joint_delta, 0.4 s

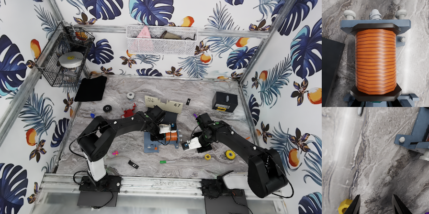R joints 24 77 45 -52 -11 -85, 193 -181 67, 1 23 -97, 94 33 8, 44. L joints -43 104 65 -30 17 39, 255 2 54, 4 -44 -90, -100 -9 0, 26. Camera -144 17 936, 56 0 -83, 3 -100 2

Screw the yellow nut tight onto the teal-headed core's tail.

R607474475436747604501 L500500500500500500486
